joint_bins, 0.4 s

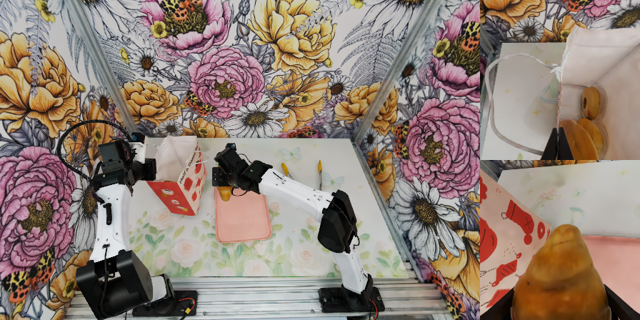R joints 51 123 113 -39 15 39, 385 114 184, 60 34 -72, 21 -94 -26, 78. L joints 20 77 72 -37 25 13, 378 361 262, 77 -18 -62, -15 -98 11, 2. Camera -137 72 888, 65 -2 -76, -2 -100 1

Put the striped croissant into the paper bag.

128 113 116 163 125 104 201 128 128 128 128 128 129 0
